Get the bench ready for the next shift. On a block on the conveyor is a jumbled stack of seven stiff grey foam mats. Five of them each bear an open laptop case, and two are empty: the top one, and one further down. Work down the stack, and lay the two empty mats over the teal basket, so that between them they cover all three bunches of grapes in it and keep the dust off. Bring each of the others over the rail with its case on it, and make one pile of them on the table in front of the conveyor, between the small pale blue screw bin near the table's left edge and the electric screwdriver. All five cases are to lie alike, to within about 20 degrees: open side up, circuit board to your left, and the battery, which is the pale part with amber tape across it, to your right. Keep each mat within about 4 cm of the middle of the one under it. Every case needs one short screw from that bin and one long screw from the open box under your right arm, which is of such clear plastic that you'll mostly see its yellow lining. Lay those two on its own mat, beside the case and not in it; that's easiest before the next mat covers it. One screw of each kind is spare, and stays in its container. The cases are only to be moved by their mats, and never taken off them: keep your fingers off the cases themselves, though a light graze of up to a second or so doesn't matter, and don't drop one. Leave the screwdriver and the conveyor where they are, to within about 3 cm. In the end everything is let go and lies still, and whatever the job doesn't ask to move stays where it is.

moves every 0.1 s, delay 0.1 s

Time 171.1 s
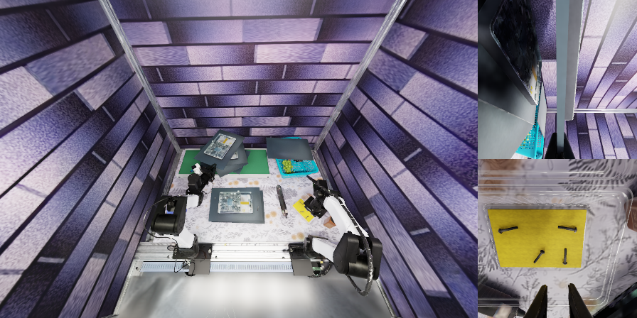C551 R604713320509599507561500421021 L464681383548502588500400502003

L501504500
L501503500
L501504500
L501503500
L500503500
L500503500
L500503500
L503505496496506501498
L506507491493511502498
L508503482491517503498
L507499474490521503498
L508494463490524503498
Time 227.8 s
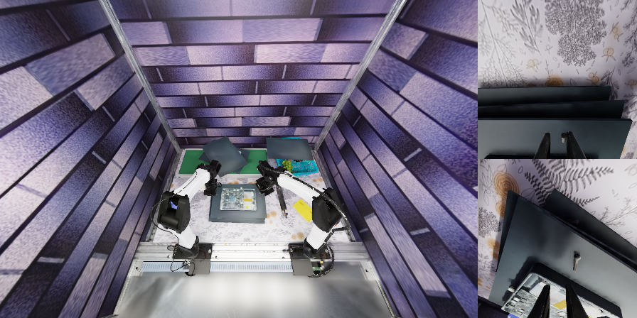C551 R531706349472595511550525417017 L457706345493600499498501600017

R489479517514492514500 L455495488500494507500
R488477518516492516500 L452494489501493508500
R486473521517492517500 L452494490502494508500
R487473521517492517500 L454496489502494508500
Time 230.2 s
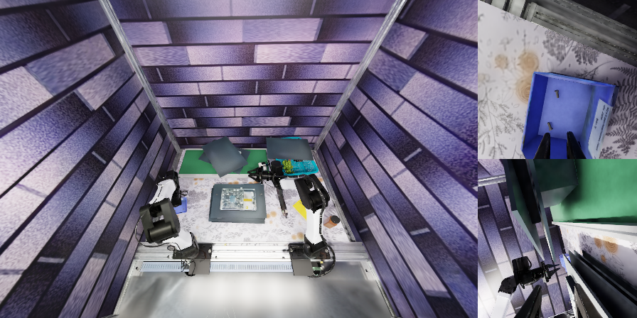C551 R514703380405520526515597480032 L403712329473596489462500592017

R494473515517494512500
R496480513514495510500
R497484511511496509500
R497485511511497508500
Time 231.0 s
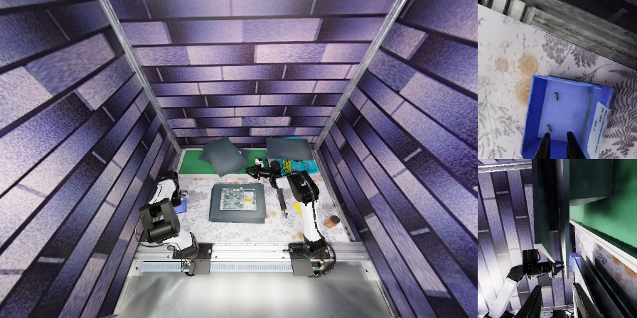C551 R511702385402505521504600492032 L403712329472595489462499592017

R502484505507499503500
R502484505507500503500
R502485505506500503500
R502487505505500503500
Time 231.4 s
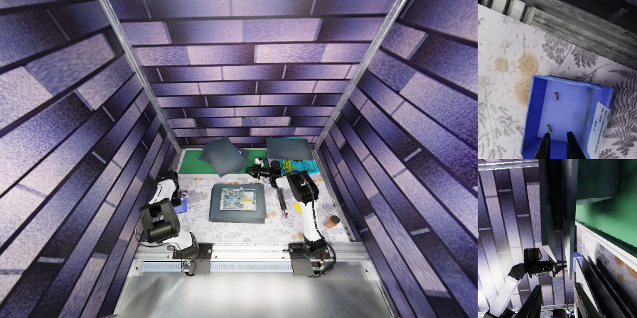C551 R511700386402504520503600494032 L403712329472595489462499592017

R501492503504500502500
R500497501
hold
R499503500
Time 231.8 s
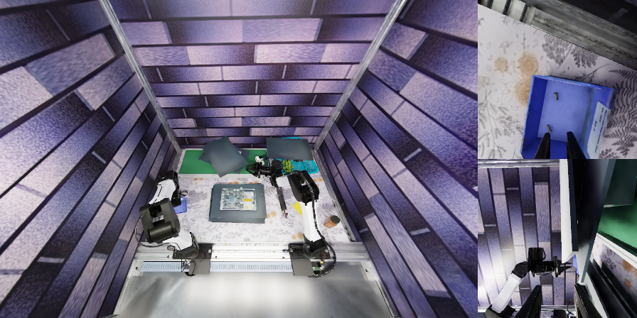C551 R511697387402500521500600500032 L403712329472595489462499592017

R499504500
R499503500
R499502500
hold
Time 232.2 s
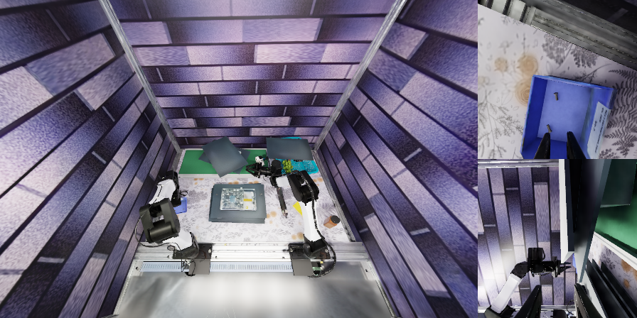C551 R511697387402500521500600499032 L403712329472595489462499592017

hold
R496500509499507500500
R493500517499514500500
R489500521499519500500
R485501521499521500500
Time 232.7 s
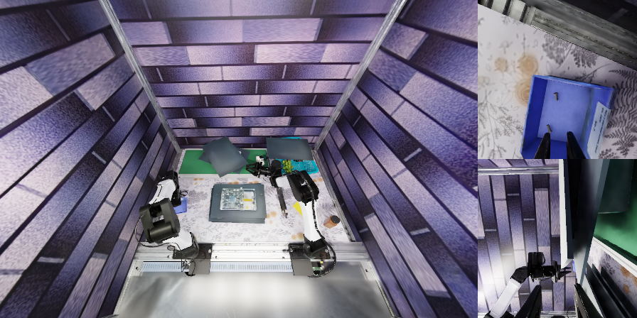C551 R511697390404500529500600499032 L403712329472595489462499592017

R483501518499520499500
R486501517499519499500
R491501517499519499500
R494500516500518499500
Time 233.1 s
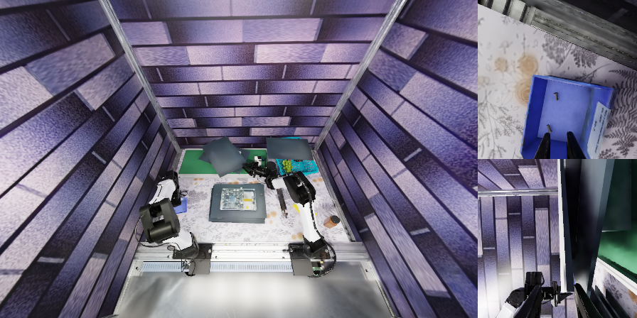C551 R505698394410501543501600498032 L403712329472595489462499592017

R495499511500513499500
R495499505500508499500
R497499503500505499491
R498498502501503499491
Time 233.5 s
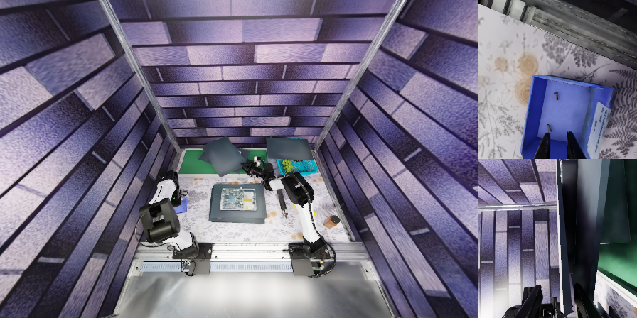C551 R504699396414502551501600498030 L403712329472596489462499592017

R499498501501502500494
R498498500
R498498500
R498497500
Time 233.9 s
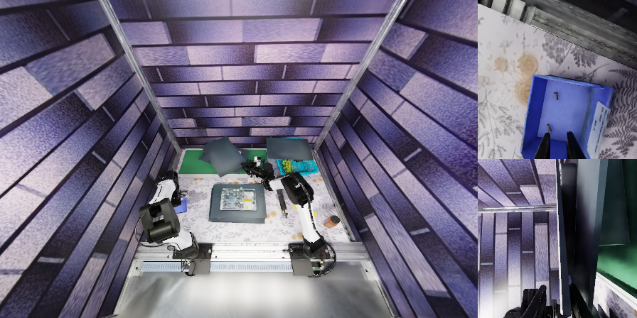C551 R504699396415502552501600498023 L403711329473596489462499592017

R498497500501501500477
R499498500501501500477
R500498500501500500492
R500498500
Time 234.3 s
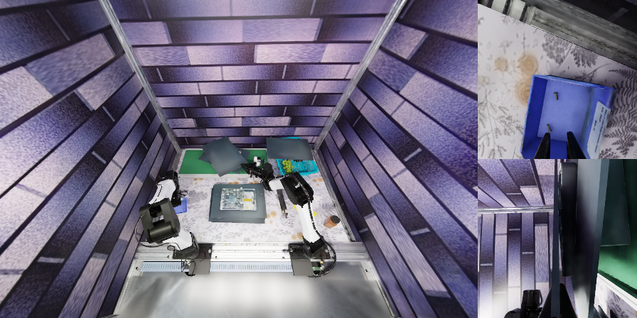C551 R503699396415502553501600498004 L403711329473596489462499592017

R501498500
R500498500
R500494500
R500491500500500499498
R500482500
R500474500
R501467500
R501463500
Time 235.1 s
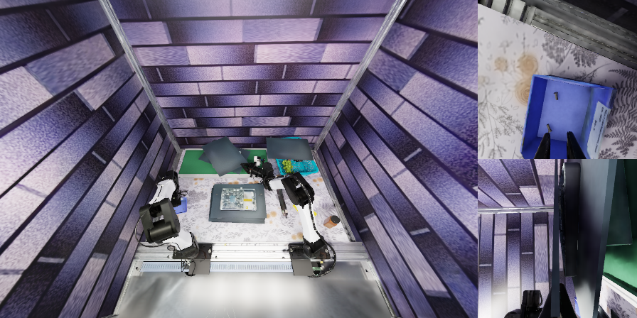C551 R503696396415504553502600496004 L403711329473596489462499592017

R500468500
R500475500
R500483500
R501487499
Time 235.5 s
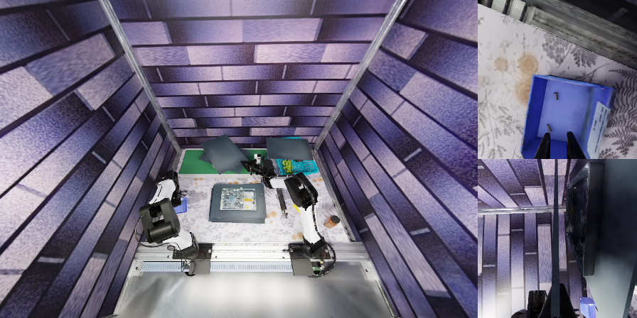C551 R503692396415504553503600496004 L403711329473596489462499592017

R501485499
R501484499503500502497
R501486500503500502497
R500492500
